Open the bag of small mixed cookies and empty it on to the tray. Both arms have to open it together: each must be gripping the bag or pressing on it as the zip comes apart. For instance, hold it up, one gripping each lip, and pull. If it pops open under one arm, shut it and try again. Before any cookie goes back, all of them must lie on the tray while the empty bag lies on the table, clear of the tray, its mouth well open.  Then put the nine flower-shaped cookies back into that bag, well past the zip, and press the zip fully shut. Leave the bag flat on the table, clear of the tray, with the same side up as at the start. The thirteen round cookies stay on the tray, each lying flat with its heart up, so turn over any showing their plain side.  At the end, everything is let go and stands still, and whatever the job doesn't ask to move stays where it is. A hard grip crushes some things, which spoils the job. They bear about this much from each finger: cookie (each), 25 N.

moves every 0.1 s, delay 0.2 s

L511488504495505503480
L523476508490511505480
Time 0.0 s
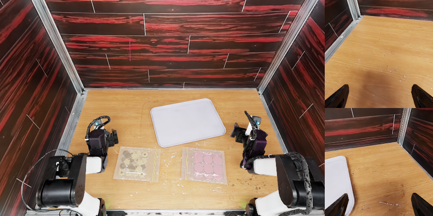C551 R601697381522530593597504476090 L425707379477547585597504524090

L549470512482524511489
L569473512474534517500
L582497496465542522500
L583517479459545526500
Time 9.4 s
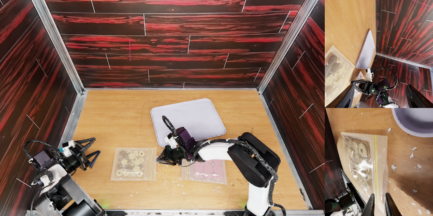C551 R493717345424565500565576498014 L429685350562520576497404527074

R497505499
R493508499
R492509499
R491507500
R491503503
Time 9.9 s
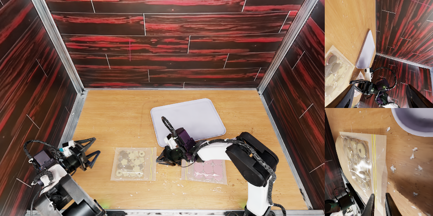C551 R492719344424565499565576498014 L429685350562520576497404527074

R491502504
R491501504
R491501504
R491500504
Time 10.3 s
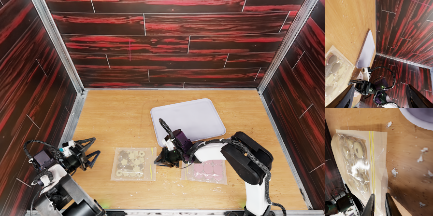C551 R490721344424565498565576498014 L429685350562520576498404527074

R494500504501502499495
R497501503501502499495
R499501503501502499495
R499500504501502499495
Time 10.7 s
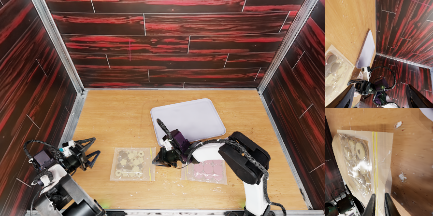C551 R488721344424564498564576499010 L429685350562520576498404527074

R500500503501502499495
R500500503500502499495
R501501503500502499495
R501501502500501499495
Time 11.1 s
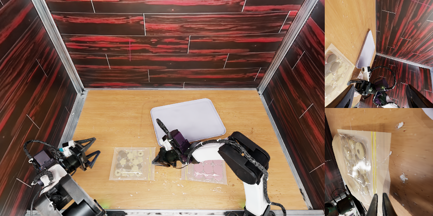C551 R487721344423564499564577499005 L429685350562520576498404527074

R501502501500501499506
R502502501
R502502500
R502502500
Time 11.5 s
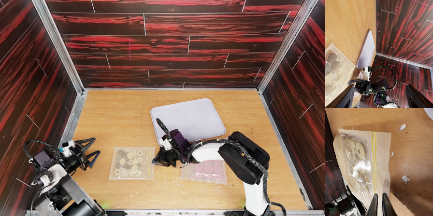C551 R487720344423564499564577499005 L429685350562520576498404527074

R502502500
R502502500
R502503500
R502502500
R502502500
R502502500
R502502500
R502502500
R502502500
R501493501499503500490
R500483501499505501495
R498465504498511505495
R495446506497515508495
R488441511496522514496
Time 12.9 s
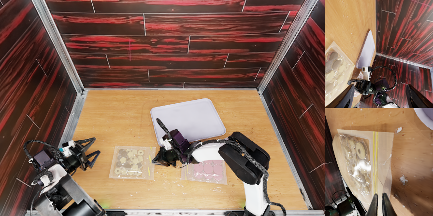C551 R487721345424565501565576497005 L429685350562520576498404527074

R483445516495526517500
R477456520495529521500 L501505502499501500492
R472457524496531524500 L502509505499501500492
R470457527499530526500 L505517510499501500493
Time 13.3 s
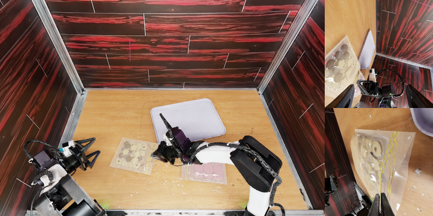C551 R485709349423562518558578479001 L429685350562520576498404527072

R471459529500528526499 L507522514
R476466525501522522499 L509519516
R480467521502516519499 L506512518503499502500
R482465515504509516499 L502503516504498503500
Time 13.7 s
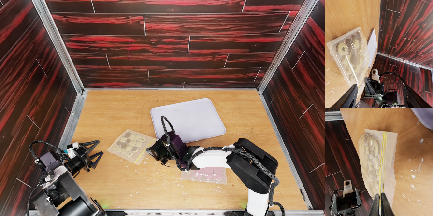C551 R480706354425553538539583460001 L432692351563521575496405531065

R484465511505504514499 L499498514505498503500
R485469507506500512499 L497495511504498503500
R486474504505498510499 L497495508503499502500
R485474502505497510499 L498496506
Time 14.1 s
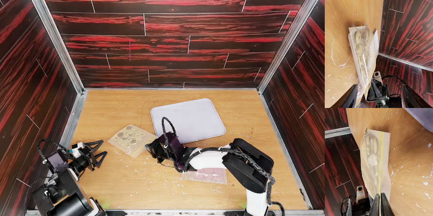C551 R479704358427549547528585456001 L434695353563521575496405531065

R485473502506497510499 L500498504
R485473502506497510499 L500498504
R487475501505497509499 L500498503
R490481501504497507499 L500499502
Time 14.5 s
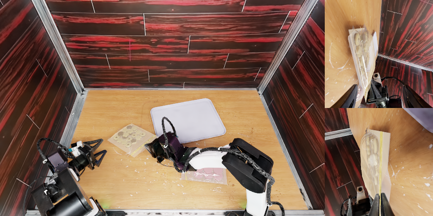C551 R478703359427548549526586456001 L433695355562521576497404529065

R494488500502498505499
R498494499501498503499
R500498499
hold
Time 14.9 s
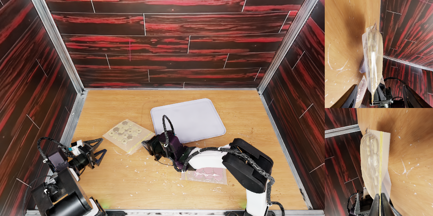C551 R476698359423541549522589459001 L433694355562521576497404528065

R502502500
R502502500
R503502501
R503502501
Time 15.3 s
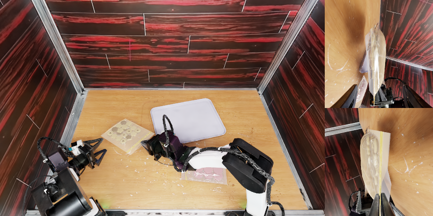C551 R475697359422539548520589460001 L433694355562521576497404528065

R502502500
R502502500
R502502500
R502502501
R502502500
R502502499 L507502509
R501502499 L515505519
R501502499 L521507527
R501502500 L519505532502497501500
R501502499 L512499532504495502500
R501502499 L508495530505494502500
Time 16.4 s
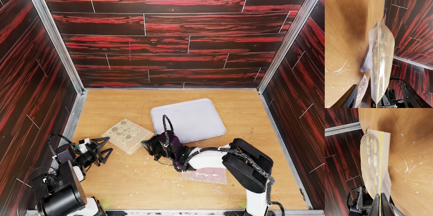C551 R475697359422540548521589460001 L441698360566522572497405532065

L502493524505494502500
L500493521505494501500
L496491516505495501495
L495491512505496501495
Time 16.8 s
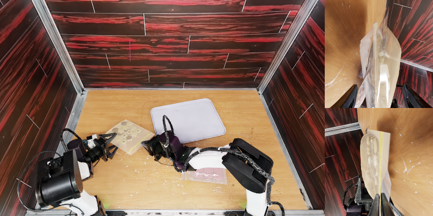C551 R475698359422540548521589460001 L446700365565523572498405532065

L494490508504497501490
L495492507504498501490
L496493506503499501490
L496493505503499501490
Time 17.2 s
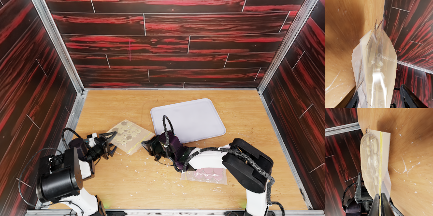C551 R475698359422540548521589460001 L446700368563522575497405531057

L497495504503499501490
L498496503502499501490
L498496503502499501490
L498496502502499501490
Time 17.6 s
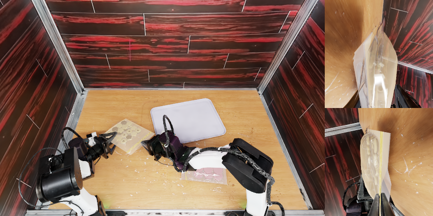C551 R475697359422539549520589460001 L445699369562522575497405530041

L498496502502499501490
L499497502502500501495
L499497501502500501495
L499497501502500501495
